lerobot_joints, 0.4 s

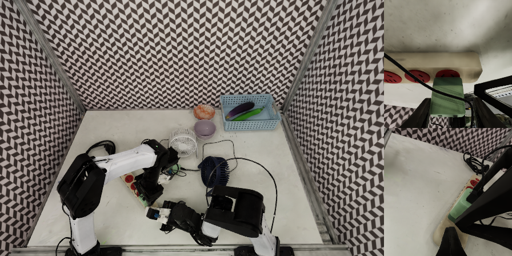R joints 71 115 29 67 6 -21, 158 104 49, 40 86 -33, 89 -28 36, 0. L joints -43 110 79 -82 -2 3, 196 134 74, -27 29 -92, -73 -68 0, 55. Camera -115 -55 875, 64 1 -77, 0 -100 -1
{"right_j1.pos": 71.2, "right_j2.pos": 114.9, "right_j3.pos": 29.4, "right_j4.pos": 66.7, "right_j5.pos": 5.6, "right_j6.pos": -20.9, "right_grip.pos": 0, "left_j1.pos": -43.2, "left_j2.pos": 110.4, "left_j3.pos": 79.3, "left_j4.pos": -81.9, "left_j5.pos": -2.3, "left_j6.pos": 3.4, "left_grip.pos": 58}

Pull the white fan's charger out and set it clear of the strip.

{"right_j1.pos": 71.0, "right_j2.pos": 118.1, "right_j3.pos": 29.9, "right_j4.pos": 67.4, "right_j5.pos": 5.5, "right_j6.pos": -21.1, "right_grip.pos": 0, "left_j1.pos": -42.7, "left_j2.pos": 111.6, "left_j3.pos": 78.2, "left_j4.pos": -81.2, "left_j5.pos": -2.2, "left_j6.pos": 4.0, "left_grip.pos": 59}
